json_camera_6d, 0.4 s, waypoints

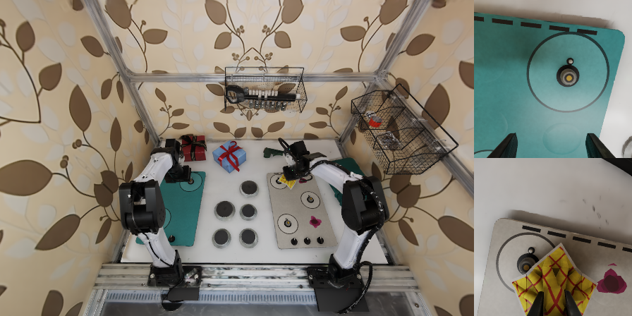R 255 85 953, -8 30 95, 97 -20 14, 18. L -260 105 924, 1 47 88, 100 -6 2, 62. Camera 888, -1 -63 -78
{"right": {"position": [0.255, 0.085, 0.953], "rotation": [-0.235, -0.934, 0.270, 0.969, -0.202, 0.144], "gripper": 0.018}, "left": {"position": [-0.260, 0.105, 0.924], "rotation": [-0.061, -0.879, 0.472, 0.998, -0.056, 0.023], "gripper": 0.062}}

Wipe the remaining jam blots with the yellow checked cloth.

{"right": {"position": [0.339, 0.069, 0.954], "rotation": [-0.071, -0.971, 0.230, 0.997, -0.066, 0.027], "gripper": 0.000}, "left": {"position": [-0.260, 0.105, 0.924], "rotation": [-0.062, -0.879, 0.473, 0.998, -0.058, 0.023], "gripper": 0.062}}
